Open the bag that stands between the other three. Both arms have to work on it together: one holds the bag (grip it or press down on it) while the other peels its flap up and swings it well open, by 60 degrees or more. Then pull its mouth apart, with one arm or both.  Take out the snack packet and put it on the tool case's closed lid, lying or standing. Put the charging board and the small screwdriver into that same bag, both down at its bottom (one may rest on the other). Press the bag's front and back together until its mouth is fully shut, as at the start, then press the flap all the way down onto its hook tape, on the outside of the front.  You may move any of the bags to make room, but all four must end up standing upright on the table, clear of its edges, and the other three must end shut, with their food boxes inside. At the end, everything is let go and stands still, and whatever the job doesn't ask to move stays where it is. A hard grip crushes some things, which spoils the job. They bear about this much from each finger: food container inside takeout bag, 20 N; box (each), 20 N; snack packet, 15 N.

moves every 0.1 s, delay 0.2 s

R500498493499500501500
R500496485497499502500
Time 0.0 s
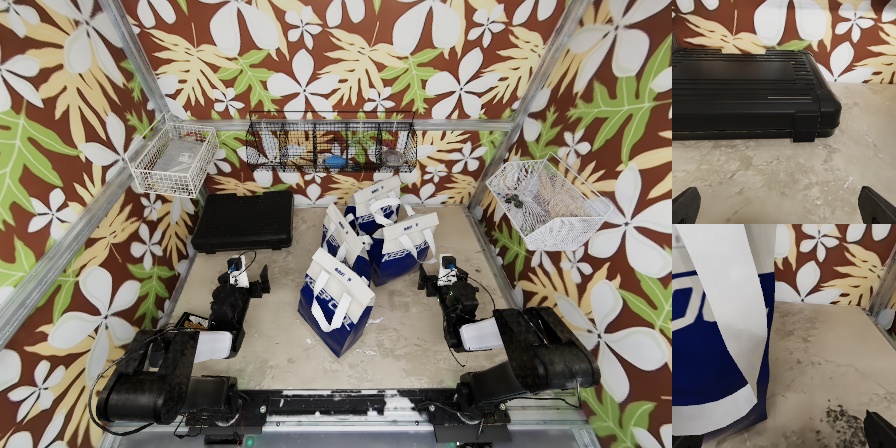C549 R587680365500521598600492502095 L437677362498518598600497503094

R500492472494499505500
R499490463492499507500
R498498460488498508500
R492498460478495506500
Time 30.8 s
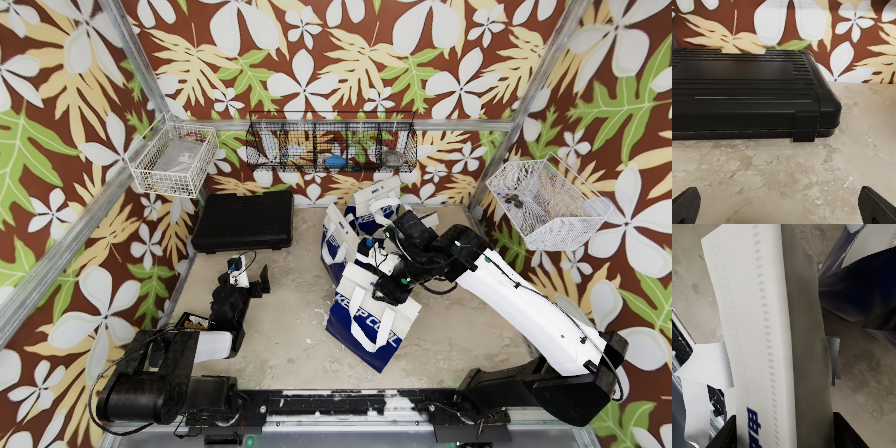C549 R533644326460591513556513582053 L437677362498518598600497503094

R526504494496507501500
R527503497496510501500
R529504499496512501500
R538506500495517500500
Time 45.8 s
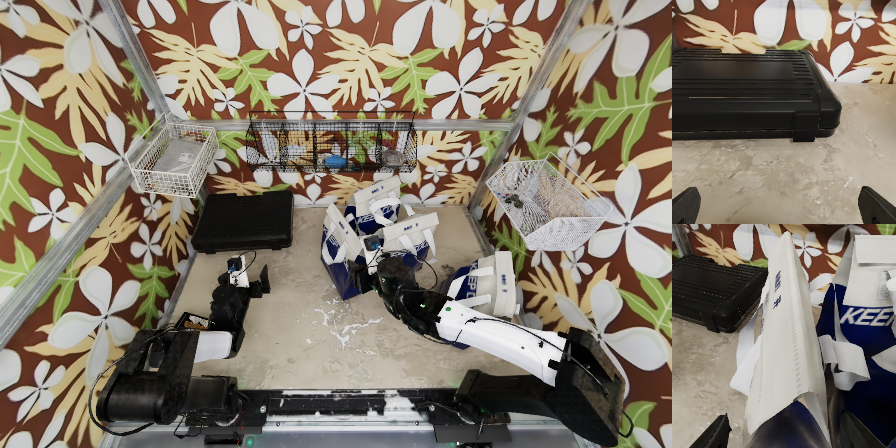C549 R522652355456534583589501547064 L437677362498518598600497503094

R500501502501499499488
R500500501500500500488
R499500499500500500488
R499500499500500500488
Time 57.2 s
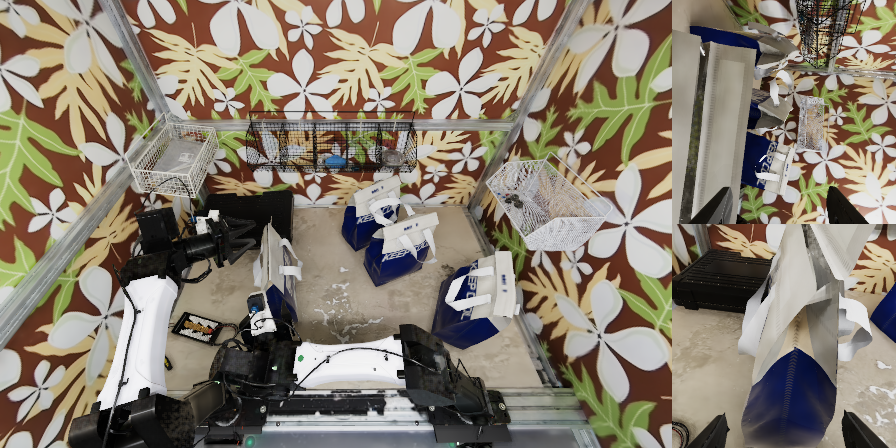C549 R464658322479533592597496523068 L455621350576529558522404519057

R506486498502502503488
R504492498502501502488
R502499499501501500488
R501503500500500499488
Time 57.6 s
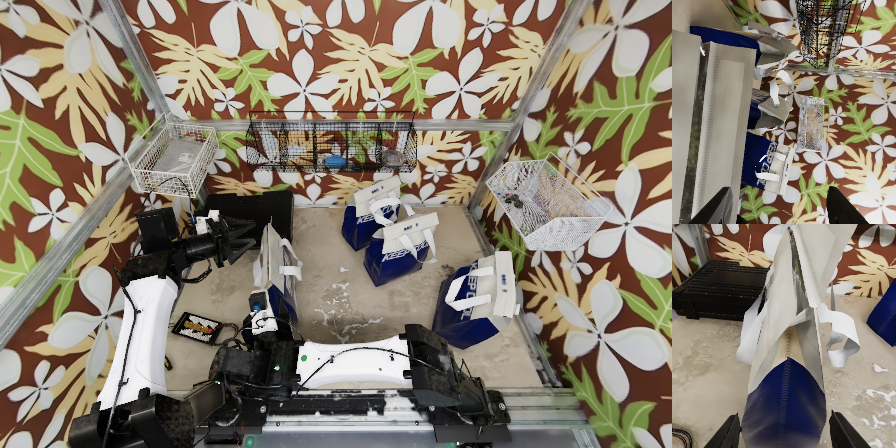C549 R465654322480531593598499521052 L455621350576529558522404519057

R499503500500500499488
R499503500499500499488
R499503500499500499488
R499502500500499499488
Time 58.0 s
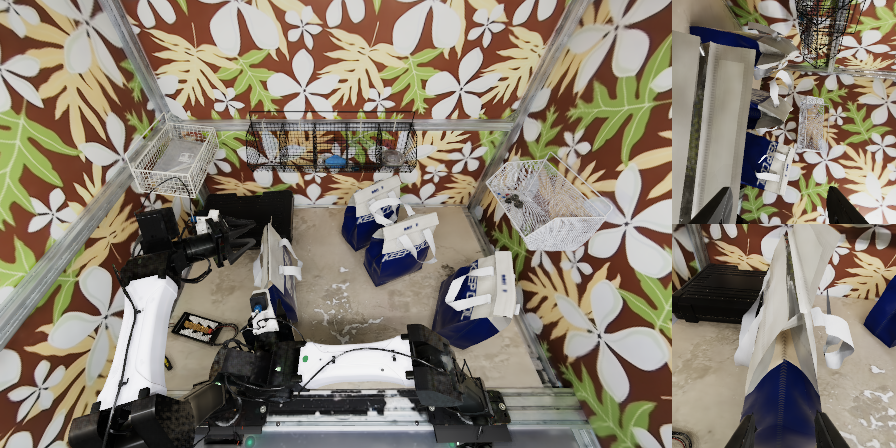C549 R466653322480530593598499521035 L455621350576529558522404519057

R498502500500499500488
R497501500500499500488
R498502500500499500491
R499502500500499499495
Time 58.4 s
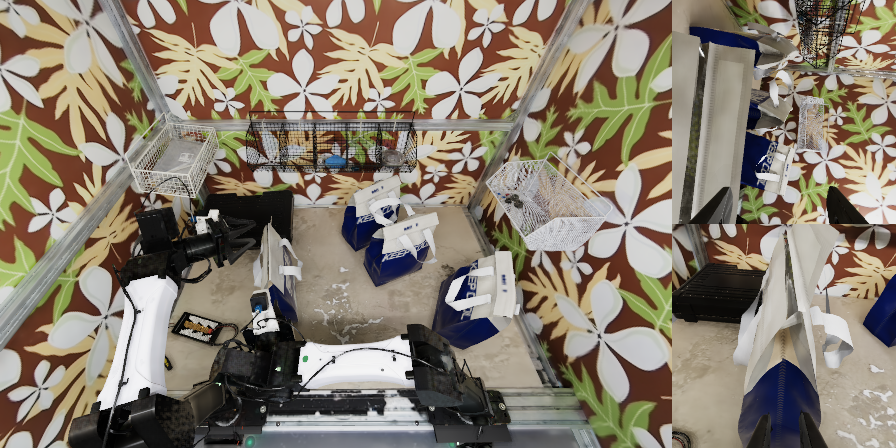C549 R466653322480530593598499521017 L455621351576529558522404519057

R499502500
R499502500
hold
hold
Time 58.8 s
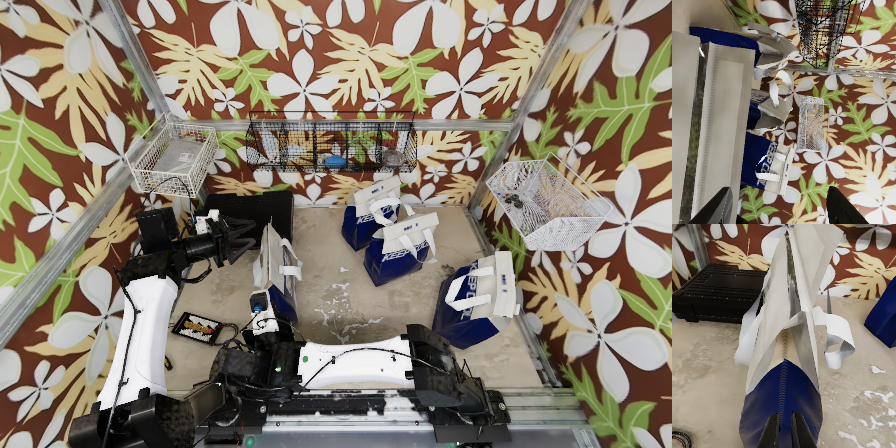C549 R466653322480530593598499521010 L455621351576529558522404519057

hold
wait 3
R499502508
R498503516501500500500
R496503526502500501500
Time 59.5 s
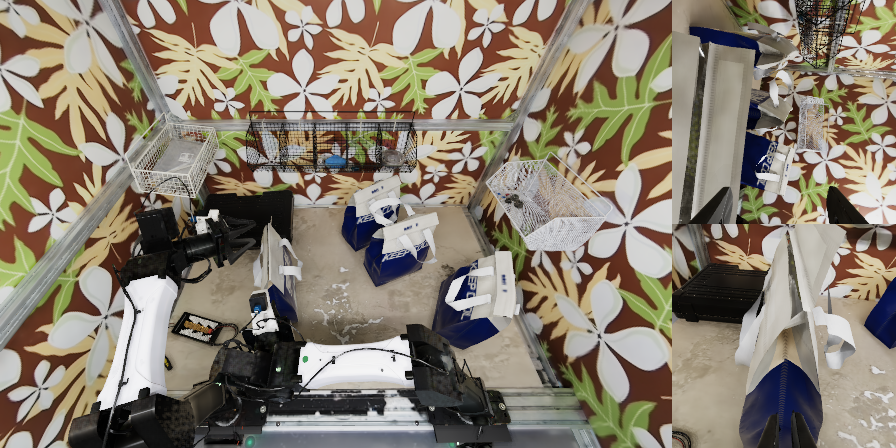C549 R466653322480530593598498522010 L455621351576529558522404519057

R494502535503500502500
R494498535504500503500
R493496529504499503500
R492496516503498503500
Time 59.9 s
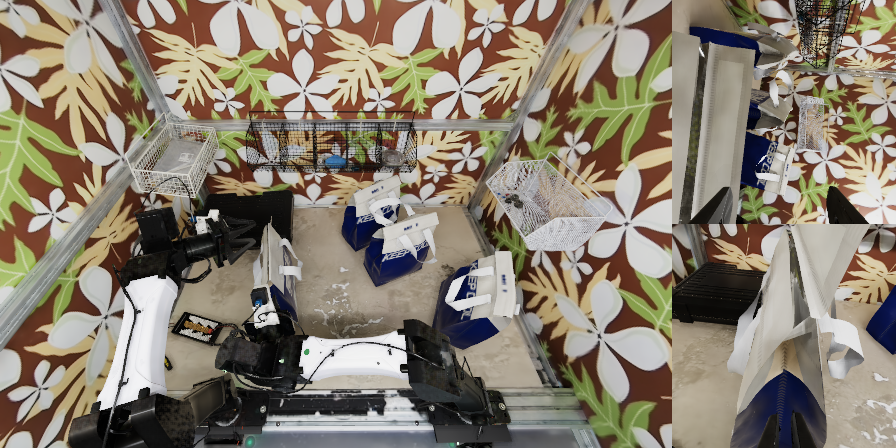C549 R465656328480528594598496521010 L455621351576529558522404519057

R493495508501498503500
R494496503500499502507
R497498503500499501507
R497498503500500501505
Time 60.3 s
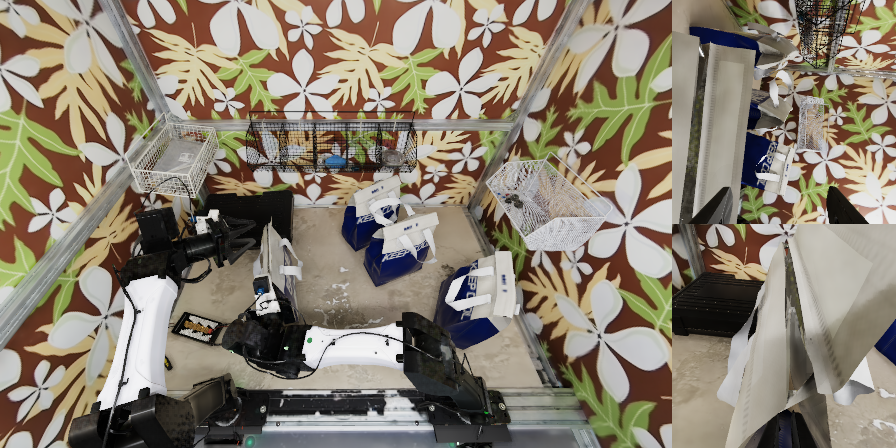C549 R464655334480526595598497522011 L455621351576529558522404519057

R497498503
R497499502
R497499501
R497499501500500501508
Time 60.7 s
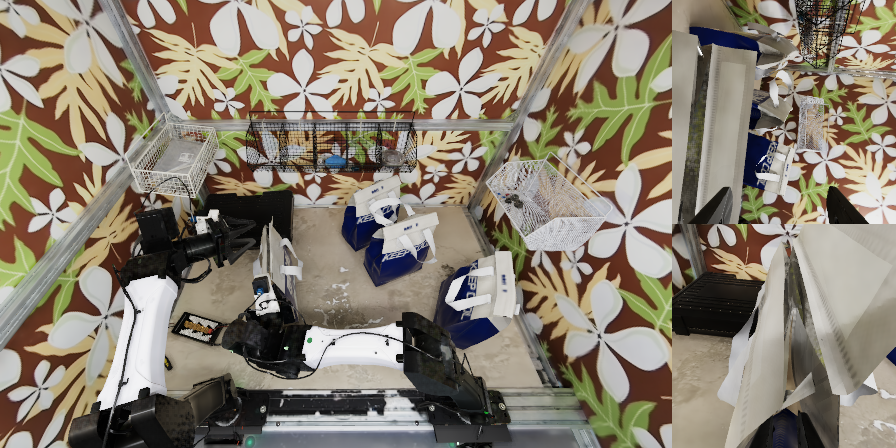C549 R464655334479526594597497522016 L455621351576529558522404519057

R498500500500500501508
R499502500500500501512
R499503498500500500508
R500503499 L498501498501499504500
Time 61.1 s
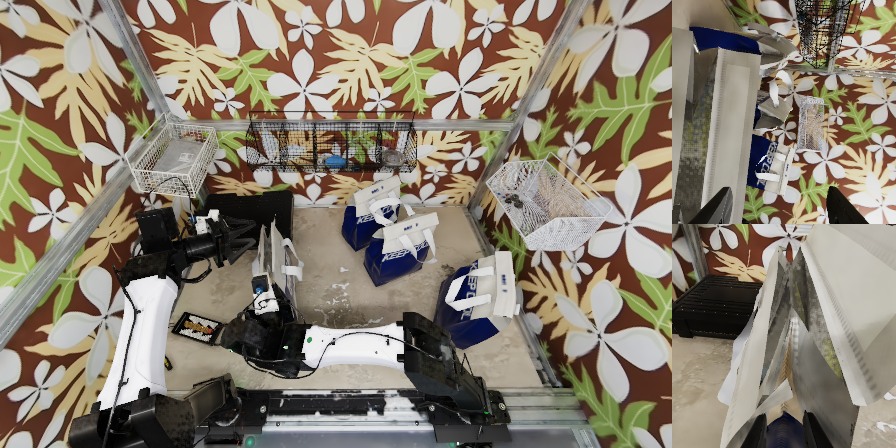C549 R464654334479525594597499522025 L455621351576529558522404519057

R500504499 L497501497501498508500
R502504494 L495502495502496516500
R503504487 L493501493503495523500
R506504475500500499496 L492502491503494528500
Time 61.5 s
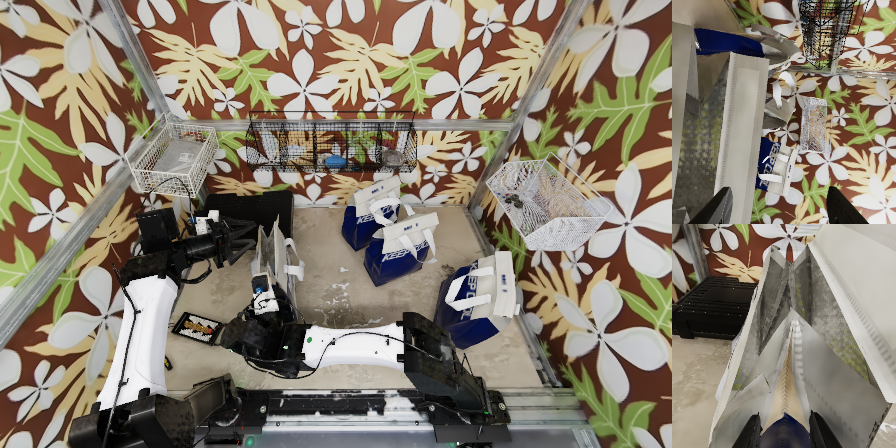C549 R463654334479525594597499522031 L454622350575531559524405519057

R509503463 L492505488502494530500
R525501466501497498500 L491508487502494530500
R541498476501494498500 L490508487502494530500
R543491490502495500500 L490507490501495524500
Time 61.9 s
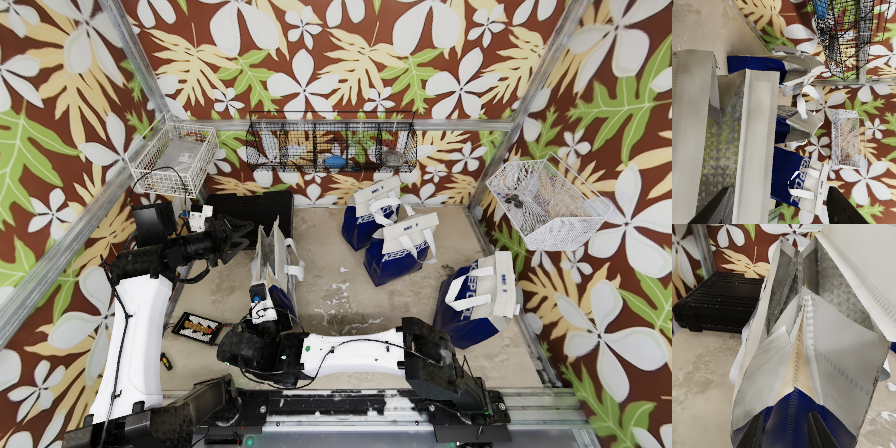C549 R463656327476526593597499525028 L452621349562545564545412518057

R539475498502493506500 L491505491501495522500
R536473501502490509500 L491504492501495521500
R543481503501487506500 L493503491502496522500
R529483504501490505500 L493500493502497517500
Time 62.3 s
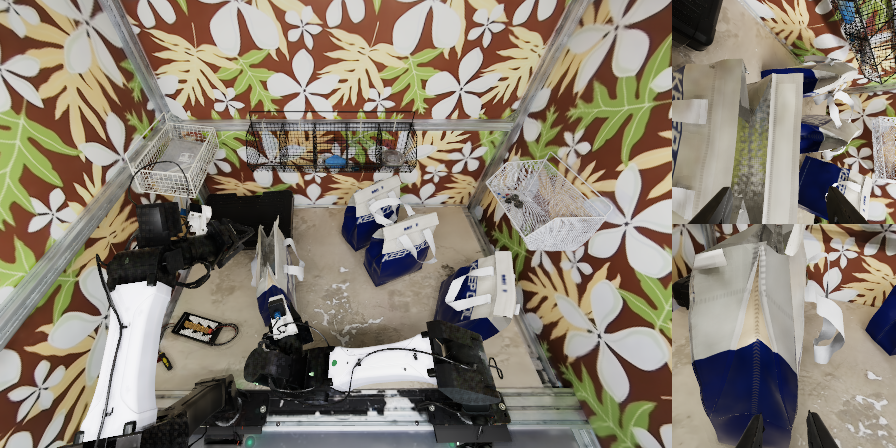C549 R475658322471527592595495532028 L451623347548557567562424520057

R527482503501488505500 L494499493502496517500
R529485501502486504500 L495500493502496518500
R541491500502484502500 L498500491502497520500
R529486500502488503500 L495498493502497516500
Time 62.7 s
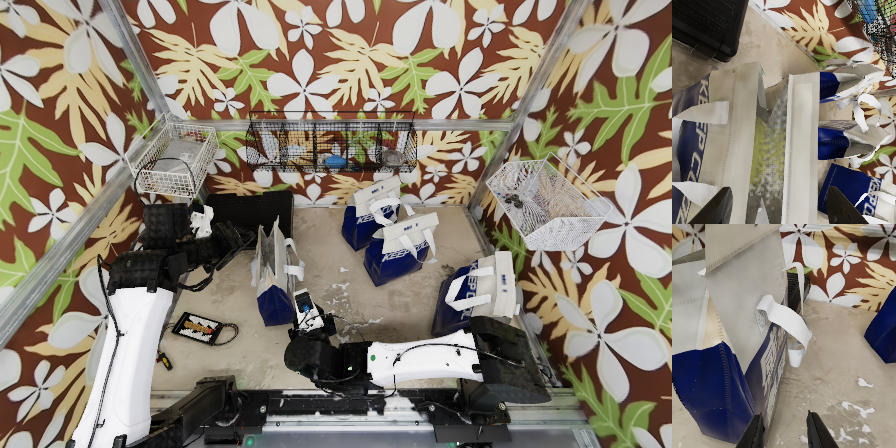C549 R487655324461526588591497541028 L451625345538563568572434521057

R526484499502487505500 L494498493500497517494
R529489498501486503500 L495499493498499518494
R541495499501484501500 L499500492496501520492
R529492499501488502500 L497503494496500516495
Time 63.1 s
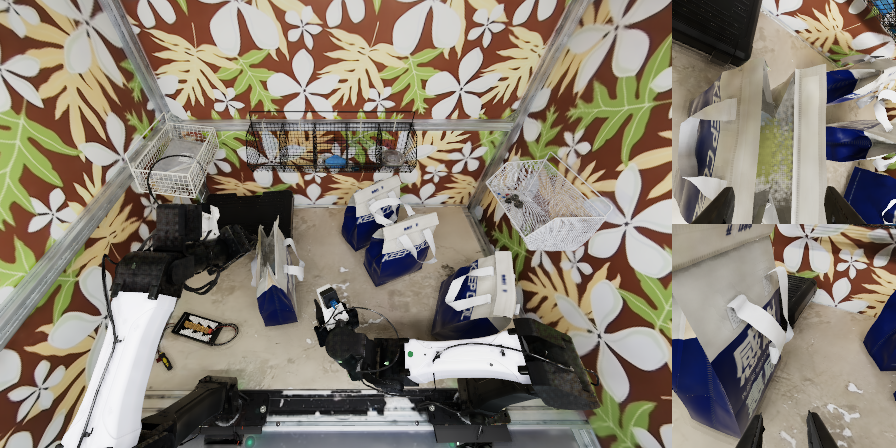C549 R498653325451525583586499551028 L452625344528567569581445521053

R527493496501486502500 L497506494494499517489
R526499495501485500500 L497506492494499518491
R531504495501485498500 L500504492495500518495
R528500495501486499500 L497504493495499516500
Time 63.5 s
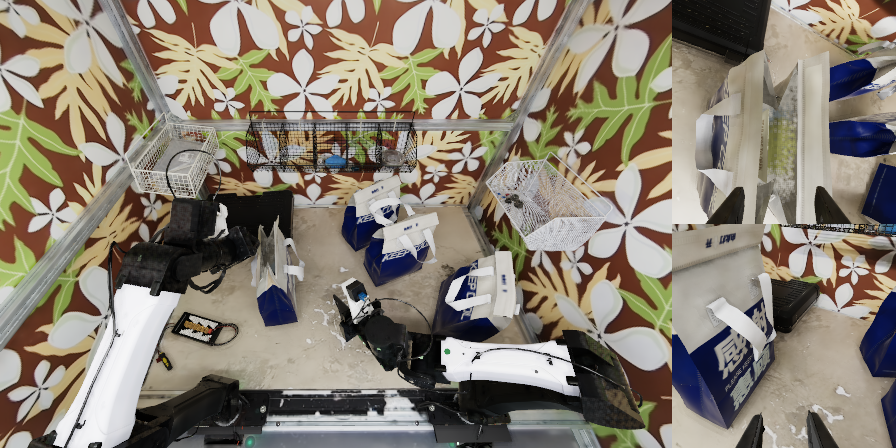C549 R509650327442523578580501560028 L454625342520573565588457520041

R515503492500488498500 L493504494496498513500
R505509491499491497500 L497503493495499515494
R500512491499493496500 L501504492494500518494
R501512494499496497500 L503503491494500519493
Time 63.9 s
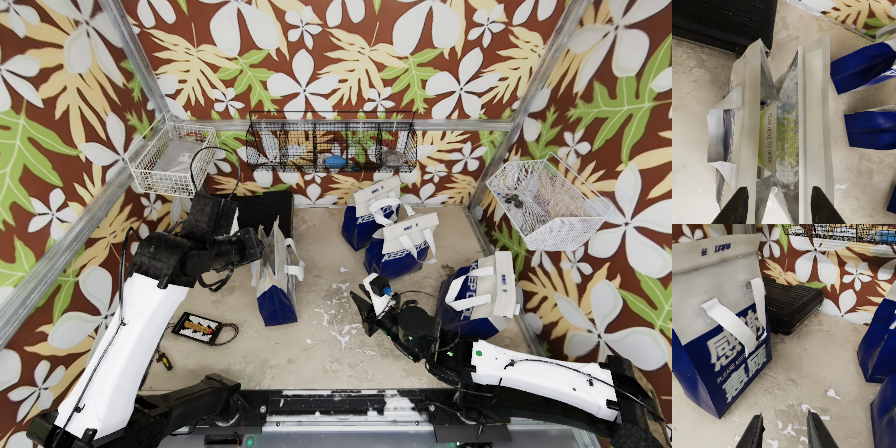C549 R517648328435520573575502566028 L456625341513577562593469519037

R502510495500497497500 L496504493495498515500
R503508496 L492504493496496514489
R503505497 L493502492497497514491
R502500499 L497501493497498515495
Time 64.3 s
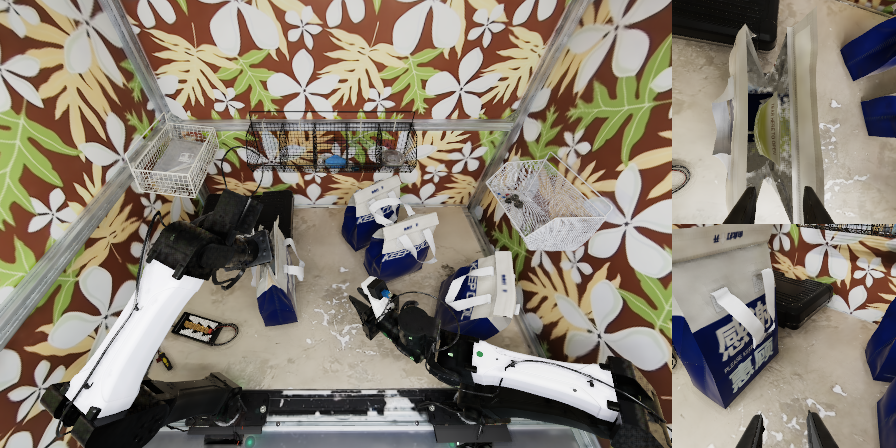C549 R517650327433523570572500569028 L460626340505581558597482516028

R502498500 L498502493496498515500
L496502493496498515500
L492502494497497512500
L490500495498497509500
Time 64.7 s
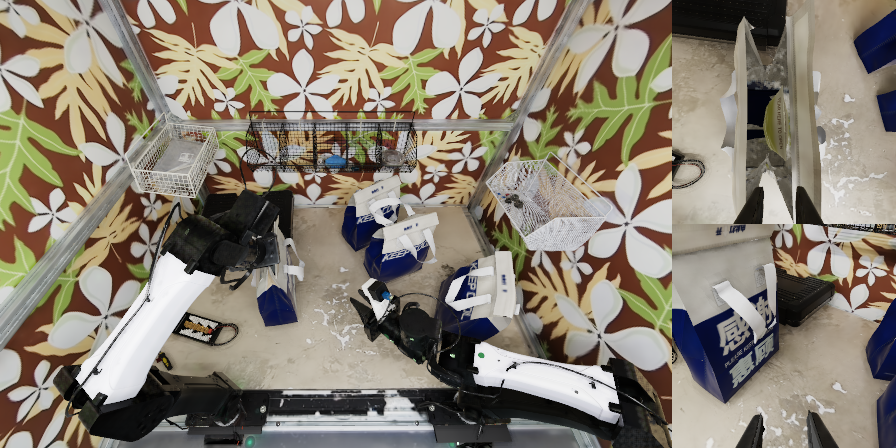C549 R517651326432523570571499570028 L463627339497583555599493515021

L489499496499497507500
L491498497500498506500
L492499497500498505500
L493499497500498505500
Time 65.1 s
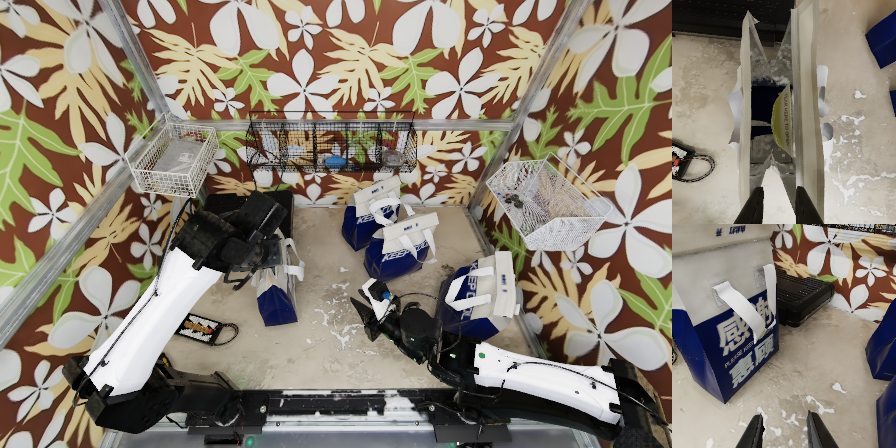C549 R517651326432523570571499570028 L462627338493584554599498516021

L494499498500499504500
L496499499500499503500
L498500500
hold
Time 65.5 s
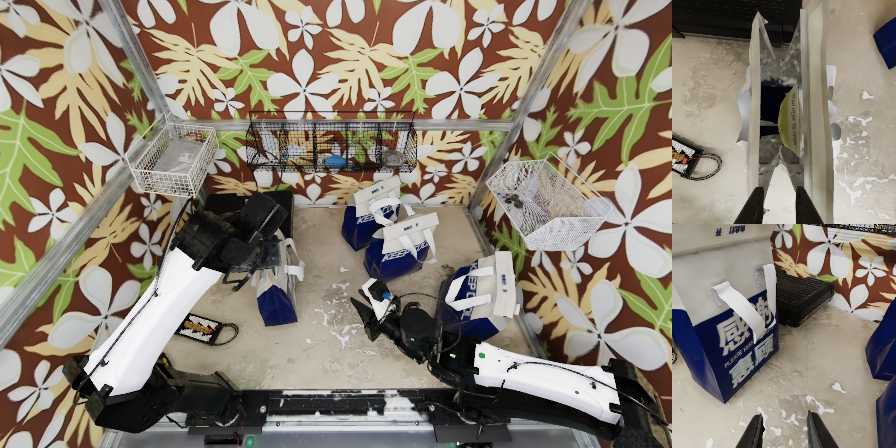C549 R517651326432523570571499570028 L461627337489584554598501518021

hold
hold
hold
L500505505498500499500
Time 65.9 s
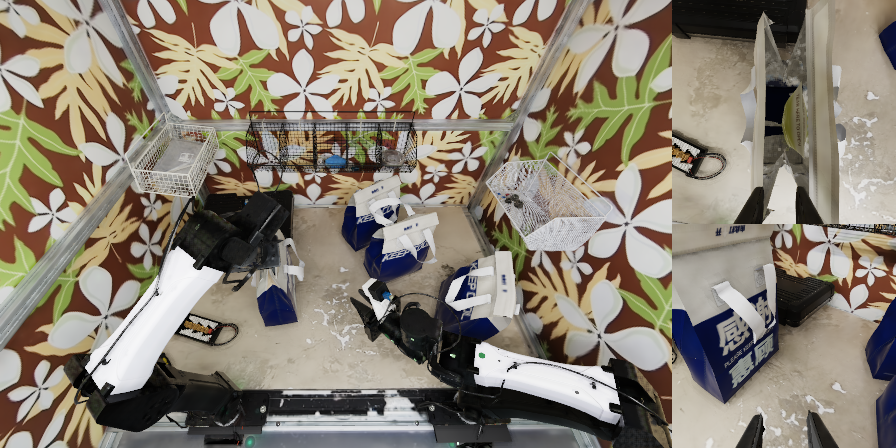C549 R517651326432523570571499570028 L460627337488584553598503518021

L500510511496500499500
L500519521492500498491
L502527530490501497491
L504531529488502496493
L507532524488504494500
L508532515487505494500
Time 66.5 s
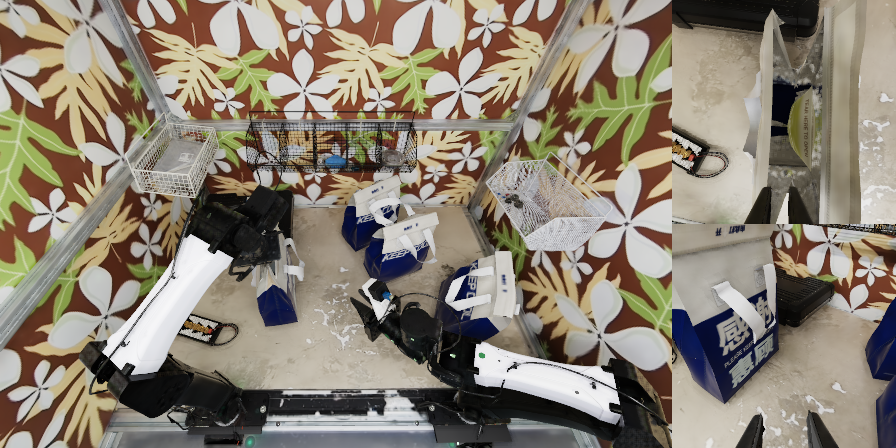C549 R517651326432523570571499570028 L458633343484588546597506522012

L507532510487505493500
L503530504489505492500
L498526500491504491500
L491516497495504488500
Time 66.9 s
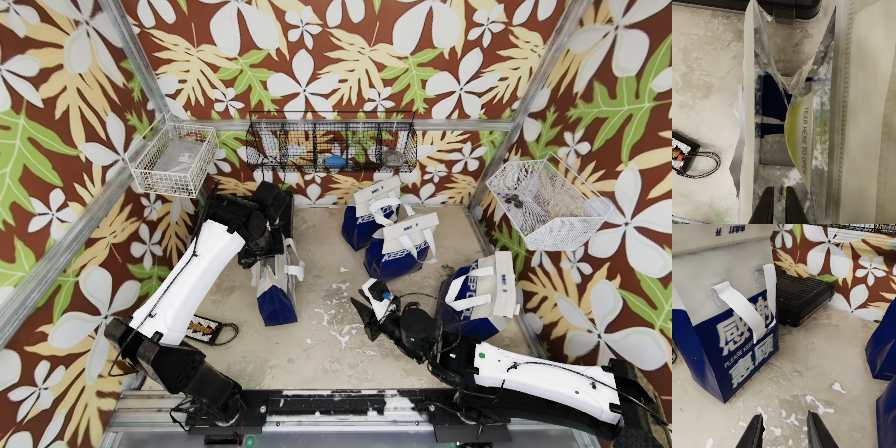C549 R517651326432523570571499570028 L458642349488593535598505521009

L486506495499504485500
L480499493503504483505
L480495493505505481505
L483495494505507482505
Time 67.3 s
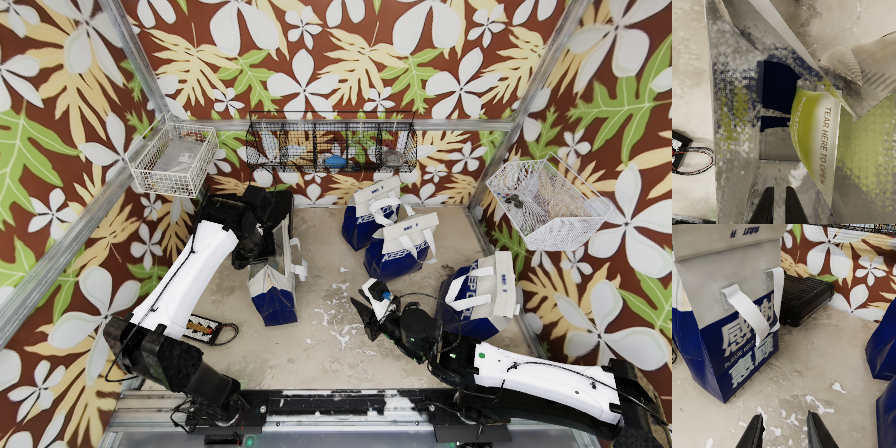C549 R517651326432523570571499570028 L453648348495596528597498523010

L488498496504508483500
L496499498504508487500
L504499499503508490513
L509498500503507493513
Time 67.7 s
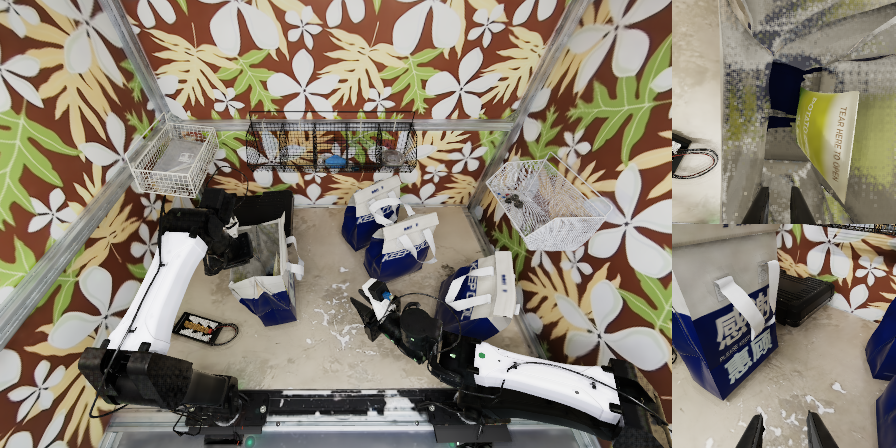C549 R517651326432523570571499570028 L443647346508595531595484525015

L510498500503506496520
L509498500503504497514
L509498500503504498520
L509498500502503499514
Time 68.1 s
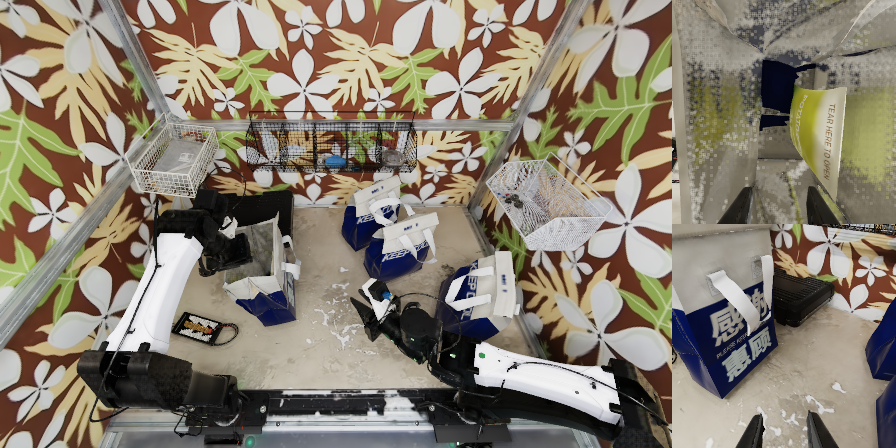C549 R517651326432523570571499570028 L443647346512594531595480522037

L510498501502503500520
L510498501502502501514
L510498502501501502520
L509498503501500502514
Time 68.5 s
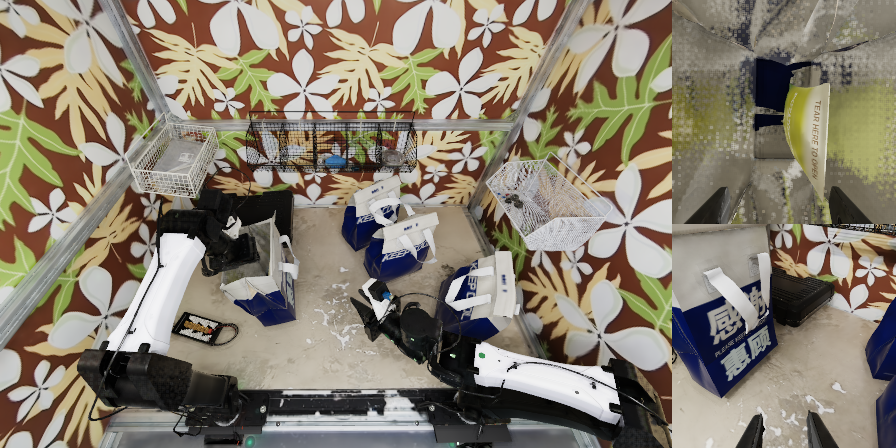C549 R517651326432523570571499570028 L446647346513594531596481519063

L507498503501499502507
L506499503500499502513
L506500503500499502513
L507500503500499502507
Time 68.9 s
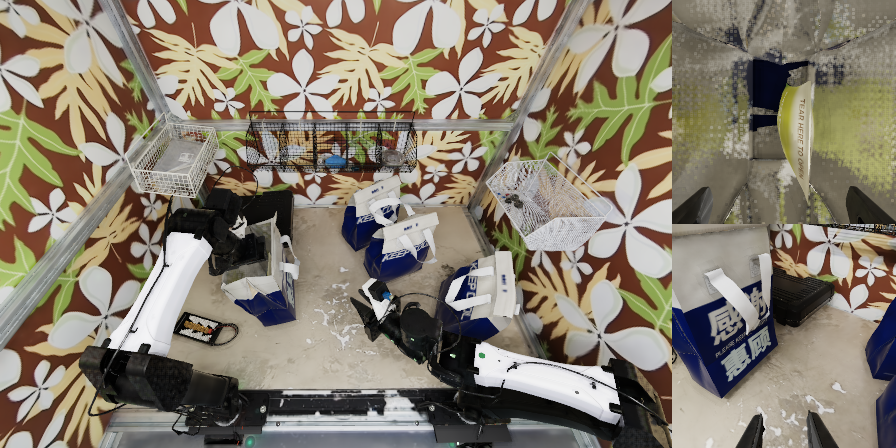C549 R517651326432523570571499570028 L448647346510595531597484518083

L505500502
L502500502
hold
hold
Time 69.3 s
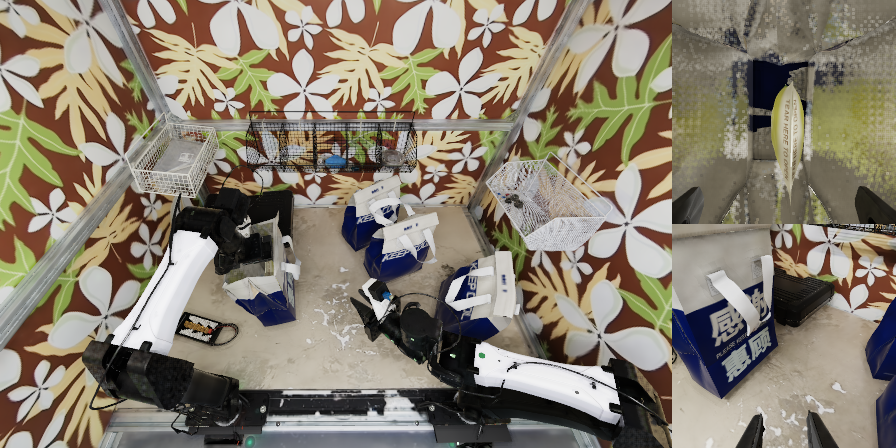C549 R517651326432523570571499570028 L450647347507595531597487518091

hold
hold
hold
hold
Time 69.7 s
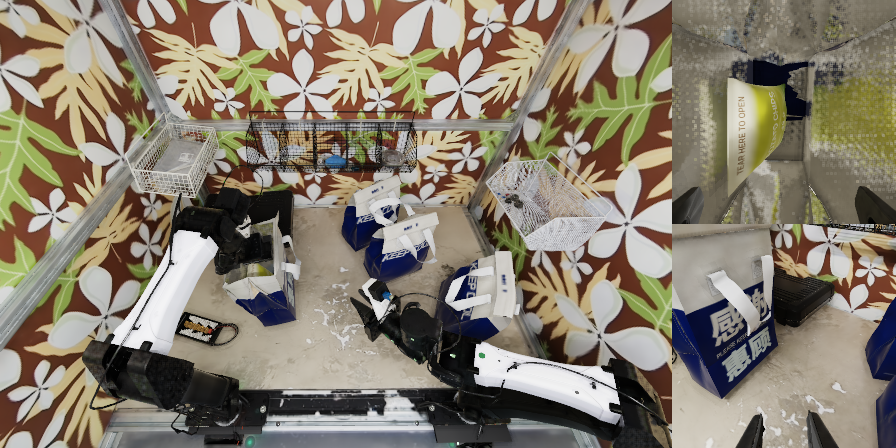C549 R517651326432523570571499570028 L450647347507595531597487519091

hold
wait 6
L501500501500501500479
L501500501500501500480
L501499500500501500488
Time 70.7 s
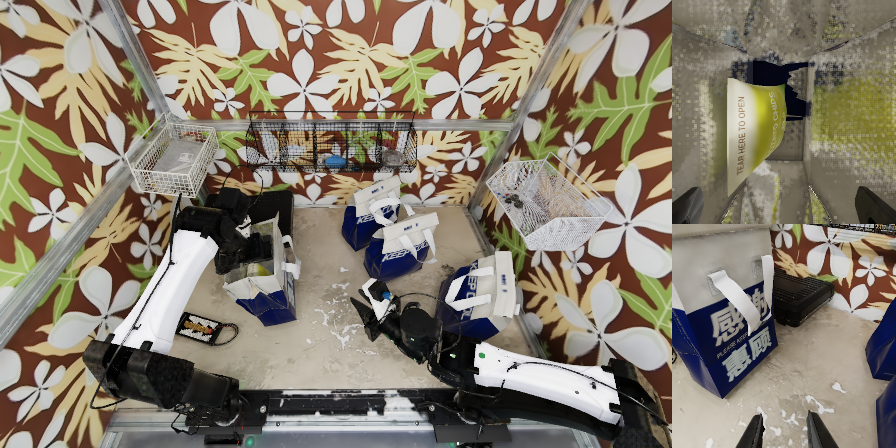C549 R517651326432523570571499570028 L450647347507595531597487519087

hold
L500498499
hold
L500504499
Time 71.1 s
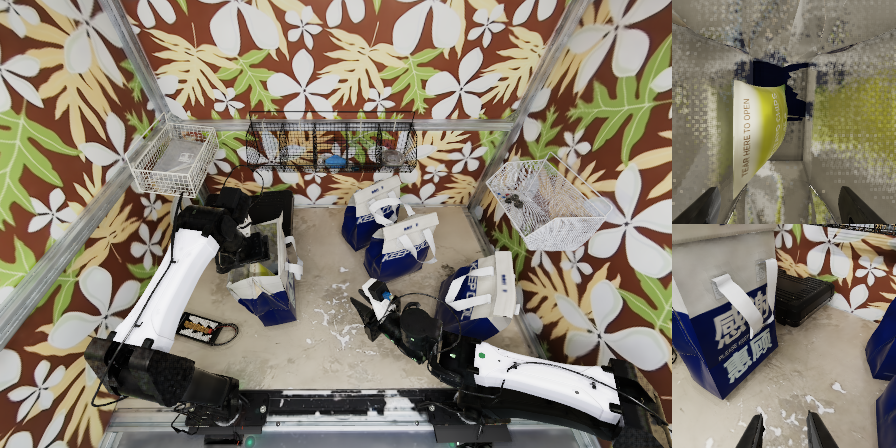C549 R517651326432523570571499570028 L450647347507595531597487519071

L501509499500502501500
L501512499500503502494
L500515498500504502494
L499510498500503502500
L499505498501503501500
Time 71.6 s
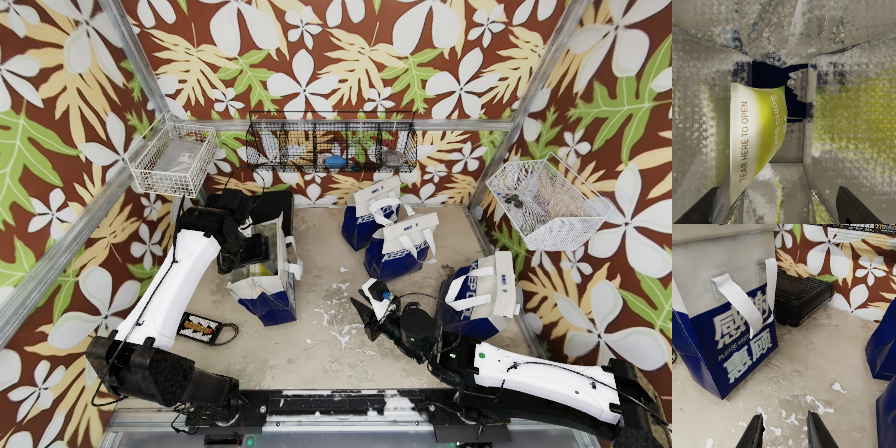C549 R517651326432523570571499570028 L450649348507595530597487518067

L499501498501502501528
L499501497501502501528
L499501496500501501515
L499501496500501501512
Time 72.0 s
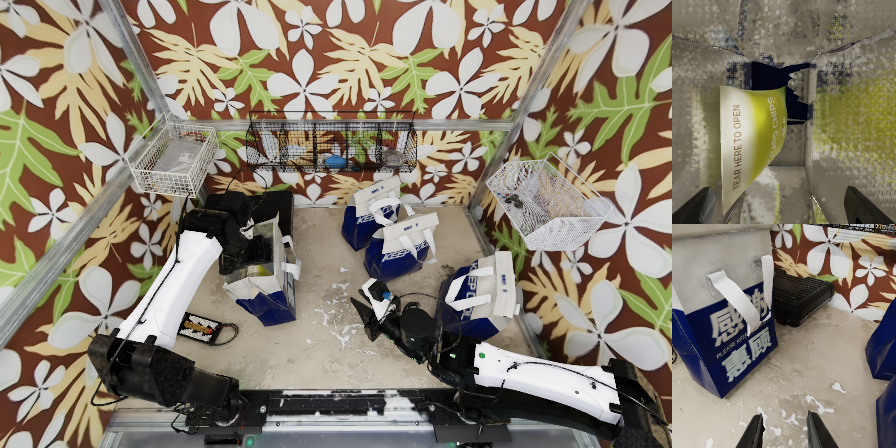C549 R517651326432523570571499570028 L451650348507595530598488517079

L499501497500501501512
L499502497500501501512
L494501496501501498512
L489501495502501494512
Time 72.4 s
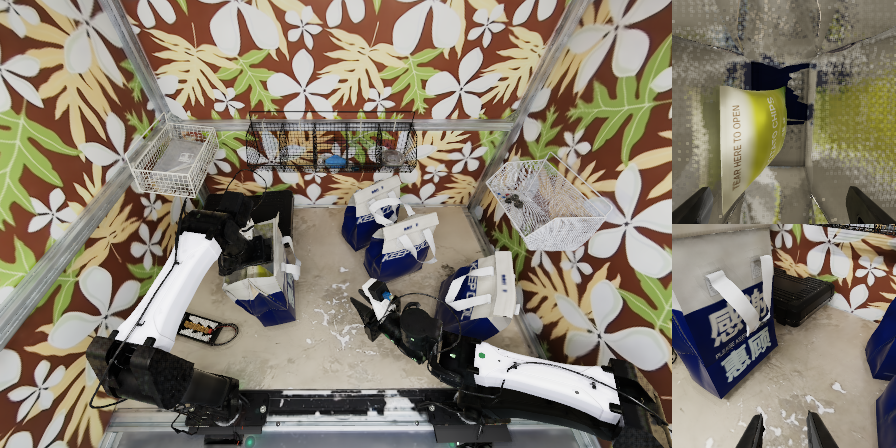C549 R517651326432523570571499570028 L450650348507595531598487517080

L480501493503501487512
L473501493504501481512
L473503493506503478512
L477504493507505476512
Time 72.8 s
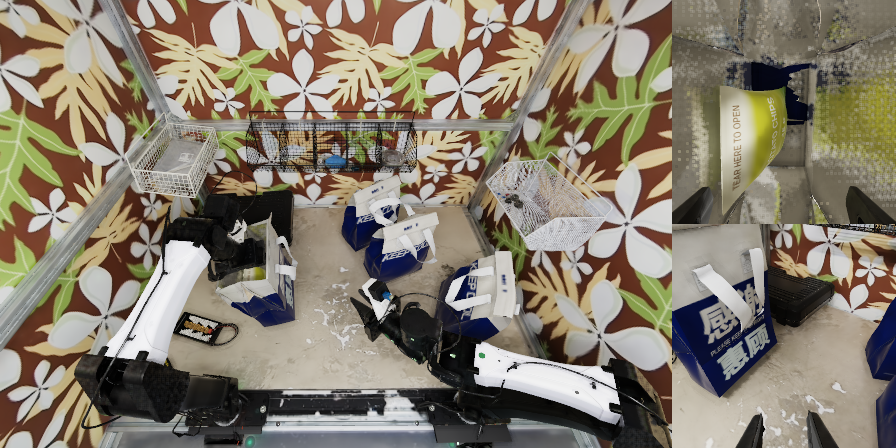C549 R517651326432523570571499570028 L446650346514593535596479517080

L484506494509508476512
L489509496510509475512
L494512497512511473512
L499515496511511472512
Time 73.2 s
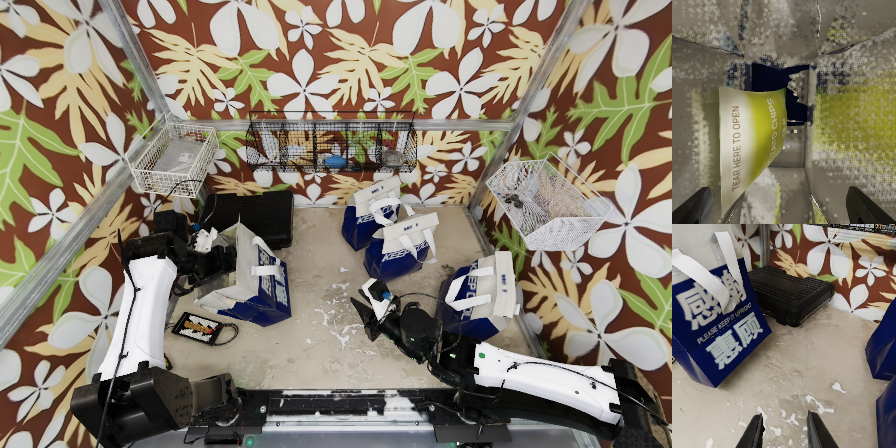C549 R517651326432523570571499570028 L433650342531585543589459519080

L505519494511513470512
L509524492509513469512
L515523490504512474512
L518525487501511475512
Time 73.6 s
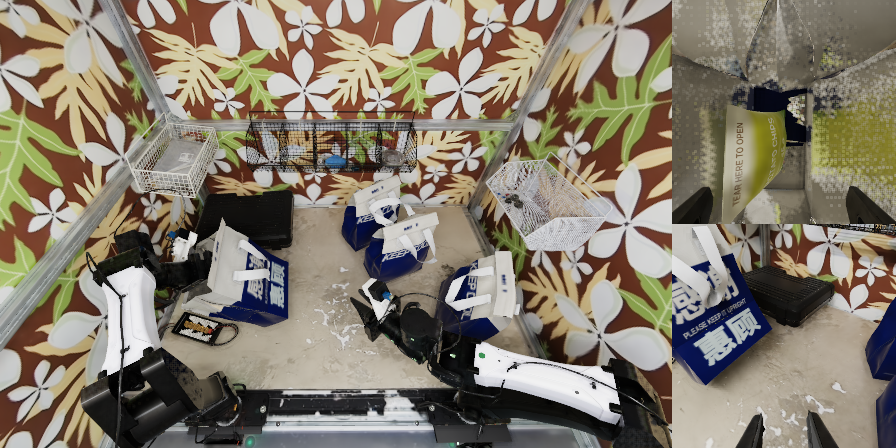C549 R517651326432523570571499570028 L425651343546569557581442505080

L518527485499510478512
L512526485499508481512
L507520488499506487512
L505514488503506491512
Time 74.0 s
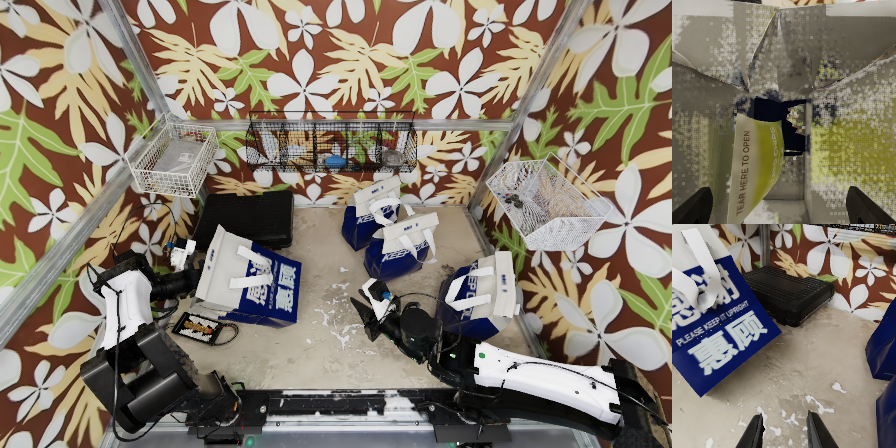C549 R517651326432523570571499570028 L427656342564551558566425493080

L504512488506505494512
L503512488509505494512
L502511491507504496512
L501509493507504498512
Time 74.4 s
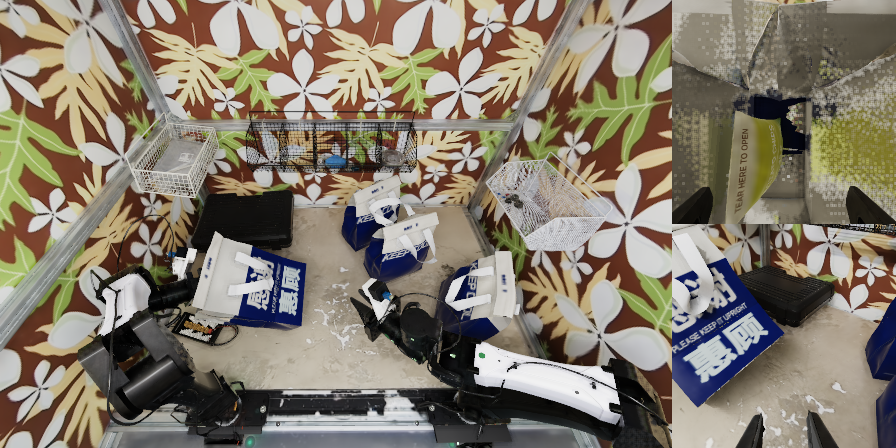C549 R517651326432523570571499570028 L428659339571541557558419487080

L501507494508504500512
L501506496507504501512
L500507498505503502512
L499507499503503502512
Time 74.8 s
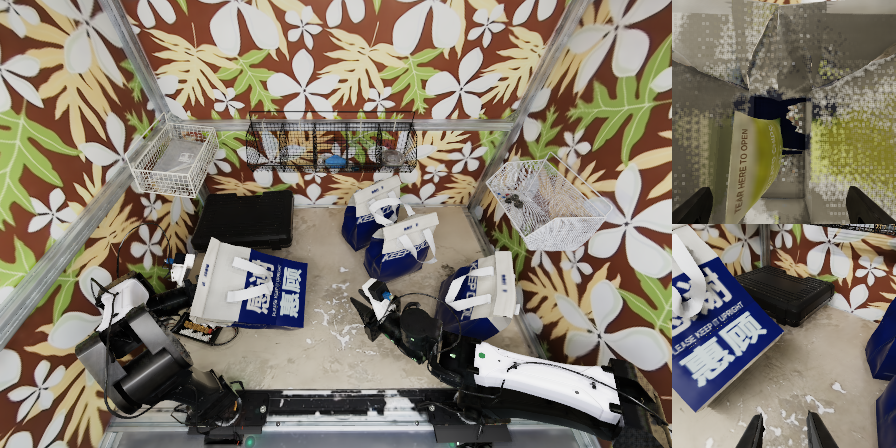C549 R517651326432523570571499570028 L428660337573535559554418482080

L498507499502502502512
L498507500502502502512
L498508500502502502512
L498508500501502502512
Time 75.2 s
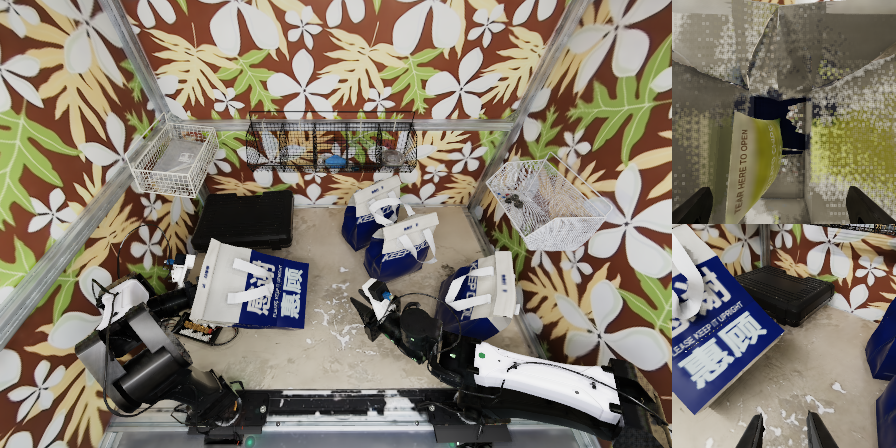C549 R517651326432523570571499570028 L429660337574533559553418479080

L498507500501502502512
L498506500501502503512
L498506500501502503512
L499503500500501502512
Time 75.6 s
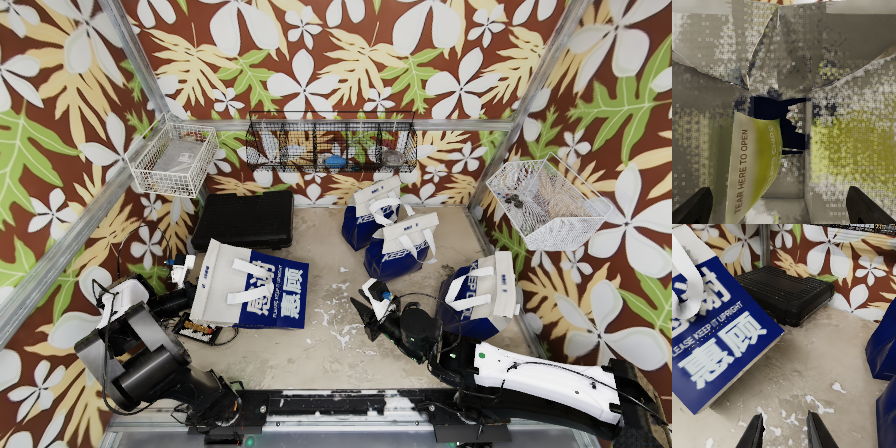C549 R517651326432523570571499570028 L429660337574533559553418479080

L499499500500500501512
L502492503498497504512
L504485506495493506512
L506480509492487511512
L506478513489483513512
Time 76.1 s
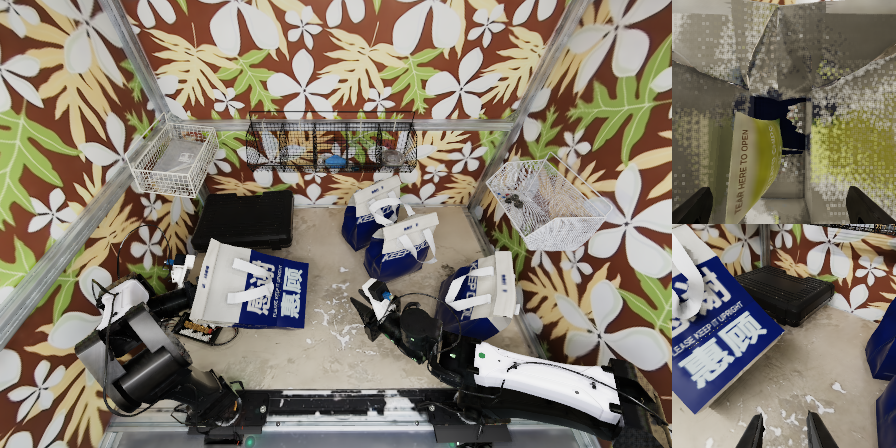C549 R517651326432523570571499570028 L429660337573534559554418480080

L504481518486479513512
L501483522485477512512
L501485524484479514512
L500484526486482518512
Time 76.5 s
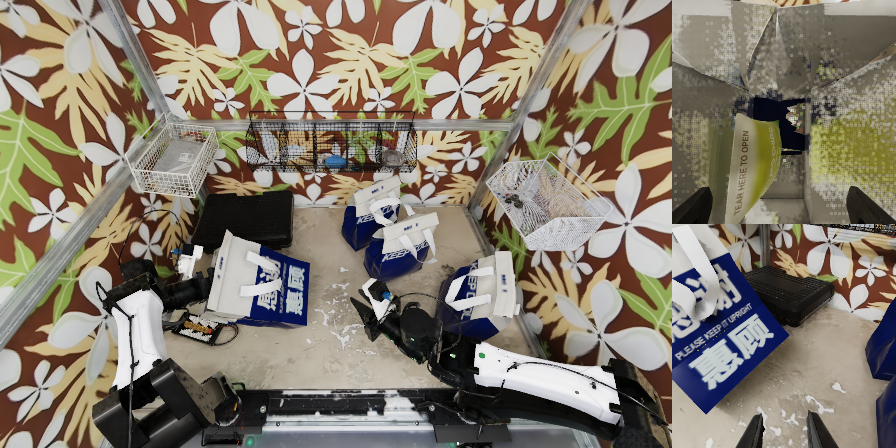C549 R517651326432523570571499570028 L435653338560551562570429490081

L501482526487485522512
L501484525488486523512
L502489521489486523511
L501495515490487520510
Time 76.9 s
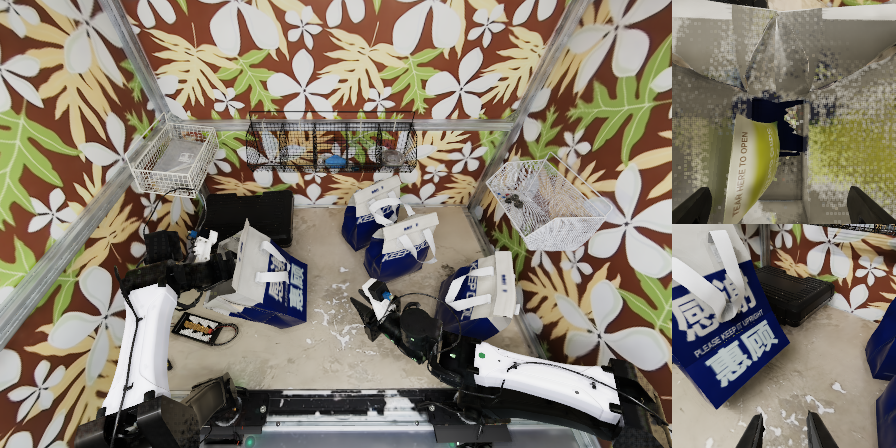C549 R517651326432523570571499570028 L440649344543569558584445504082

L500497510492488517510
L494498507495488512510
L494498505496490510510
L493500504496490509510
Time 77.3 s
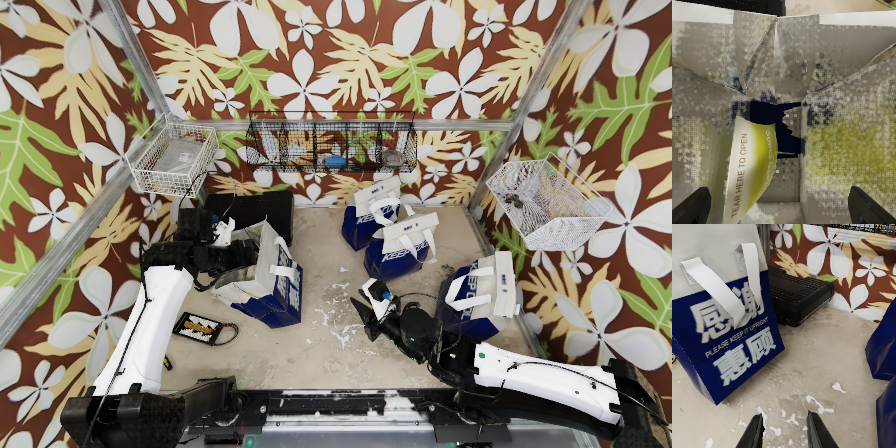C549 R517651326432523570571499570028 L446647349527581553593464508082

L494501505496490510510
L496501505496490510510
L494502505496490510510
L491504505496490509510
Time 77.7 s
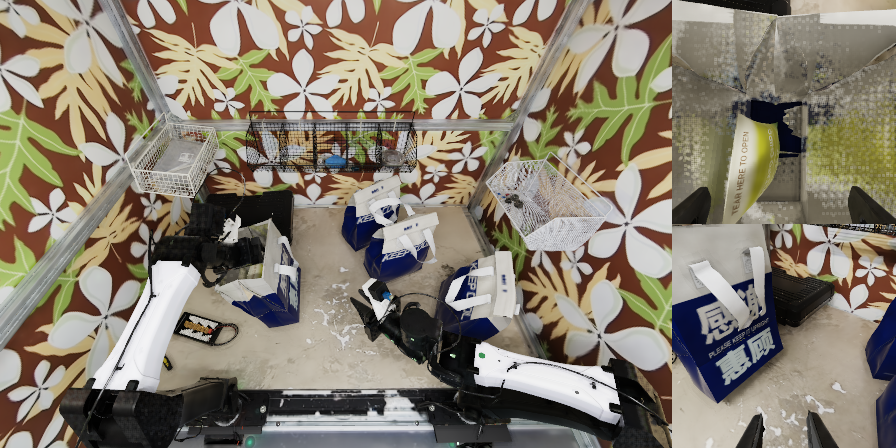C549 R517651326432523570571499570028 L448647350520583552595471510082

L490506504497490508510
L488506503497490507510
L486506503497490506510
L485506503497490505510
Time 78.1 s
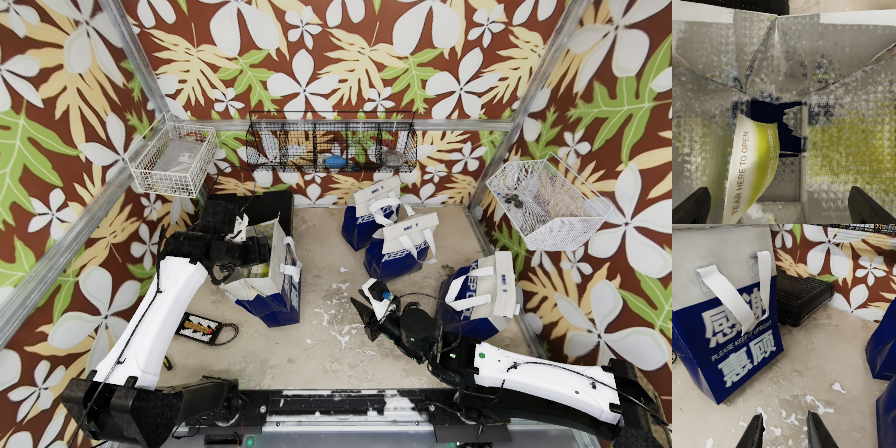C549 R517651326432523570571499570028 L451646350516584551597476509082

L485506503497491505510
L485506503497491505510
L485506503497491505510
L485506503497492505510
